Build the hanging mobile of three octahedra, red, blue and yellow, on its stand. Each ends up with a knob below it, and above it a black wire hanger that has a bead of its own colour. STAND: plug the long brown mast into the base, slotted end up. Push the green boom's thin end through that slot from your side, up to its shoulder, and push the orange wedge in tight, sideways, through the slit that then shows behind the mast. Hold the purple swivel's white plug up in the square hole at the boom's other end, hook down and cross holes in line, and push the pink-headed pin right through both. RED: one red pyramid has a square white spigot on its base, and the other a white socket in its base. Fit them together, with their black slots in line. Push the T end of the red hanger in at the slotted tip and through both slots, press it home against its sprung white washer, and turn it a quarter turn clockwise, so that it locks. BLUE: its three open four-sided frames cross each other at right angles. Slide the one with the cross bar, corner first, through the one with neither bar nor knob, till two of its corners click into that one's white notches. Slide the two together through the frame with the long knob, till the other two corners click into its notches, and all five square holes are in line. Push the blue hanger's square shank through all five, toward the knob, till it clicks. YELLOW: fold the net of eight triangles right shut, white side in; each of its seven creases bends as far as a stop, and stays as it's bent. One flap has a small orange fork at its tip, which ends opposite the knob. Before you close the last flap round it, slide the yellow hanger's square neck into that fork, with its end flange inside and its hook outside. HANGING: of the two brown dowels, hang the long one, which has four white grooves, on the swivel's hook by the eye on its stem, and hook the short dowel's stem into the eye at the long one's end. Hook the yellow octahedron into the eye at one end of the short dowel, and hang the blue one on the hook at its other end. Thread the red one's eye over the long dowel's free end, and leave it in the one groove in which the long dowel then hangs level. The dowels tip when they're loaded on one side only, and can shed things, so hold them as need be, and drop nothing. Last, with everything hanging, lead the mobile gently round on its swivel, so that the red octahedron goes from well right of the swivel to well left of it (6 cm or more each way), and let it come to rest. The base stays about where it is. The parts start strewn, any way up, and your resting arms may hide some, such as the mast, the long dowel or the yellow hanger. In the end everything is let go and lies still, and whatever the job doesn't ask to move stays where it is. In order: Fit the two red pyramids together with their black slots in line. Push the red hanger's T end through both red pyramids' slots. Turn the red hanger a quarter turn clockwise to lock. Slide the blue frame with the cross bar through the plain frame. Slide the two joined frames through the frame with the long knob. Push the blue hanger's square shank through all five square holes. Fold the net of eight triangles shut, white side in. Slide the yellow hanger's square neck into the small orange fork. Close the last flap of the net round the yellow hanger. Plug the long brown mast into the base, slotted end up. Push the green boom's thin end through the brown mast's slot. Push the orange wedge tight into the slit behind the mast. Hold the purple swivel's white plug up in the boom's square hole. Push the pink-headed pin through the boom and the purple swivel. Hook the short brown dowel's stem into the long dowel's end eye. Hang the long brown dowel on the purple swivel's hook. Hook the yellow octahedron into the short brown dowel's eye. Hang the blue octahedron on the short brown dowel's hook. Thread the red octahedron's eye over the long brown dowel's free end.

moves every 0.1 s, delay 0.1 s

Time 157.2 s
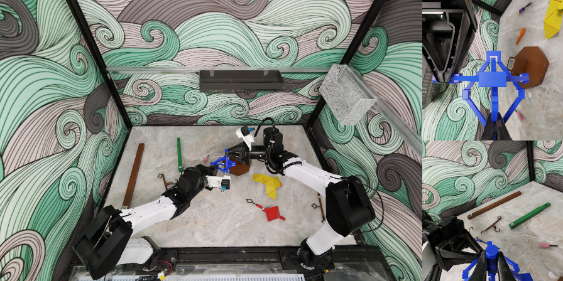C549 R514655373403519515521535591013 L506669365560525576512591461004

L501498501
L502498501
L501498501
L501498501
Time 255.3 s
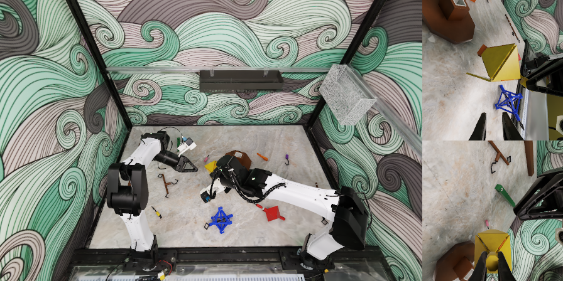C549 R500673356449567554449426543013 L483677363584553487535431437020

R494490516492517526490 L485529478508515518500
R494487516492517527490 L484528478508516517500
R495487516492517528490 L483527477507516517500
R496488516492516528490 L482524477507517517500
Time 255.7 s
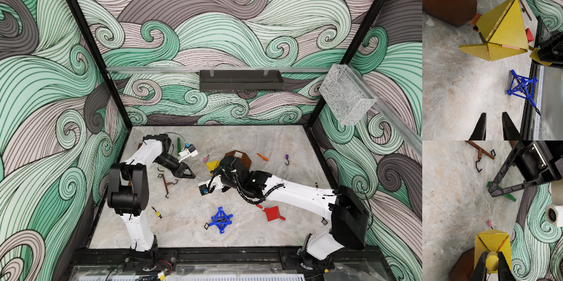C549 R500674359446562557472423557013 L480684359574564482534441427020

R496487515492516528490 L481522477507518517500
R496484515492515528490 L480520477507518516500
R497483515492515529490 L479519477506519516500
R498483515492514529490 L478518477506519516500
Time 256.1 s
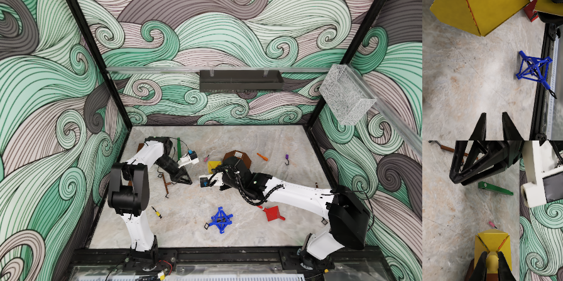C549 R500674362444556561498425566013 L476690355564574477528450418020

R499484515492514530490 L478516477506519515500
R499483514493513530490 L477515476505519515500
R499481513493513530490 L476513476504520515500
R500480513493512531490 L475511477504520515500
